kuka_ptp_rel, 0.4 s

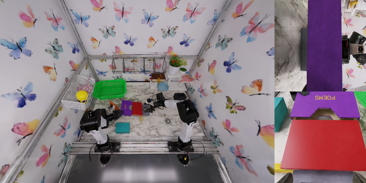R joints 21 113 64 -8 -59 -53, 335 -26 83, -4 91 -42, 100 4 -2, 74. L joints 12 101 14 56 69 -56, 279 206 78, 49 -85 -18, 0 -21 98, 30. Camera -124 59 888, 64 0 -77, 0 -100 0

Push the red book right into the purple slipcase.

R: GRIP(75.3)
L: PTP_REL {A1 -1.67, A2 1.54, A3 -0.40, A4 3.99, A5 -1.45, A6 -2.17}
L: GRIP(0.0)
